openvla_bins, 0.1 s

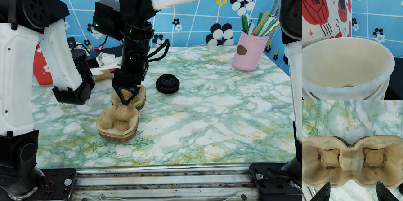R -60 -22 496, -19 72 67, 18 -65 74, 69. L -297 -154 700, -47 -55 70, 88 -31 35, 94. Camera 427, -1 -75 -66

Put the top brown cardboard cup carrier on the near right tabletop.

128 128 128 128 128 128 189 128 128 128 128 128 128 255
